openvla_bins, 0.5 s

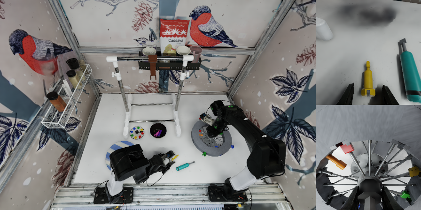R 330 180 845, -3 62 78, 80 -46 39, 32. L 85 340 861, 75 -5 65, 51 67 -54, 39. Camera 894, 1 -63 -77

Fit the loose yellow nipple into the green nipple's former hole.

128 128 128 128 128 128 0 128 128 128 128 128 128 0
